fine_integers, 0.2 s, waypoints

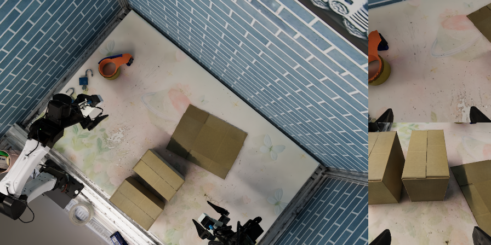R 291 -239 191, 2 85 -53, 100 -2 0, 82. L 359 320 194, 66 -25 -71, -34 -94 0, 79. Camera 445 -27 1355, 6 5 -100, 62 -79 0
29124,-23860,19073,-16246,-15933,-9016,8187,35945,31962,19440,27389,-4816,11371,7884

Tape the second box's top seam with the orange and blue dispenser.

done
